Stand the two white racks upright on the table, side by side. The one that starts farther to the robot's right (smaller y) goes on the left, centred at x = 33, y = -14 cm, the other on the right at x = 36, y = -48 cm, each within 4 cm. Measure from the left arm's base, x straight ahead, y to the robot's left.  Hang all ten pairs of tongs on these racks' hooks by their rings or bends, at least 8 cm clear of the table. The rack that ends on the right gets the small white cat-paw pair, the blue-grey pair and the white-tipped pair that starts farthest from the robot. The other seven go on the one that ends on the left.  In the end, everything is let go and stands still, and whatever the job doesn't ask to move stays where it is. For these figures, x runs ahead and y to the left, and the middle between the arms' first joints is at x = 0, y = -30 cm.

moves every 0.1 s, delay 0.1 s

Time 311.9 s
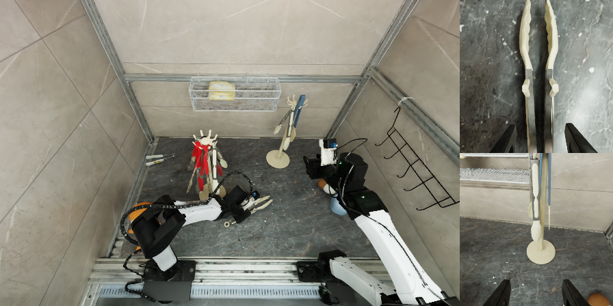C550 R581642362484536592598500517051 L522713336548583527549500413047

L495479475498496505500
L499480471499495504500
L497483471500493503500
L493485473500491504500
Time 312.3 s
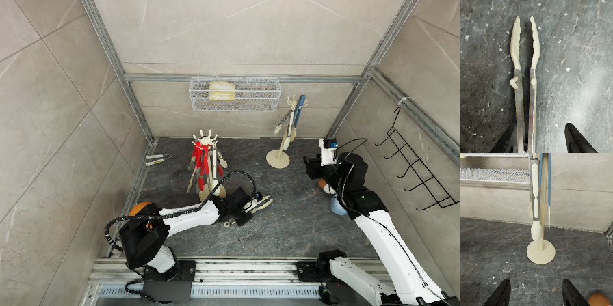C550 R581642362484536592598500517051 L523704328548583528548502412047

L486482478500489503500
L482479481500489502500
L474476486500488501500
L469475489500489501500
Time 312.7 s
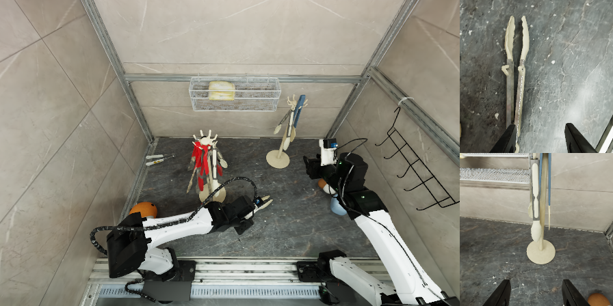C550 R581642362484536592598500517051 L520696320546583532553504415047

L464477492499489502500
L461479494499490502500
L467487496498492503500
L466488498498492503500
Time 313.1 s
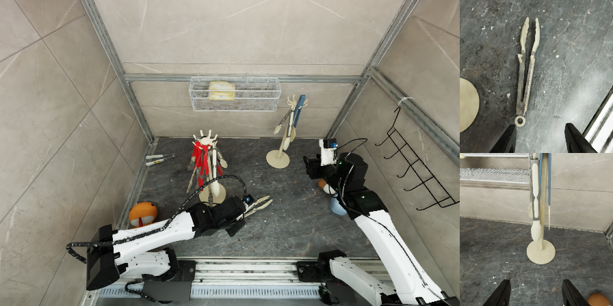C550 R581642362484536592598500517051 L511685317545581537559504420047

L463488501498491503500
L464487502498492502500
R494504499499496498500 L462485503498492501500
R487509498497491496500 L461485503498492501500
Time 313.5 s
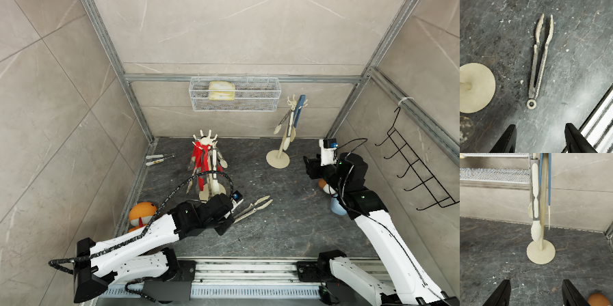C550 R581642362484536592598500517051 L501679318543581541566503425047

R484512497497489495500 L462487502498493502500
R479516496496485494500 L461488501498494502500
R475517494496483493500 L461489502498495502500
R473521493495481493500 L460489503497495501500
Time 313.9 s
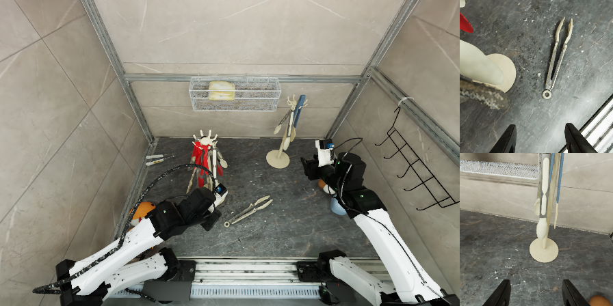C550 R578644362478538590597497525051 L488672320540579546573503432047

R472523492494480492500 L461489505498495501500
R473525492494480492500 L464490506498495501500
R473525491495480493500 L465491507498496501500
R479520492496485495500 L478495504
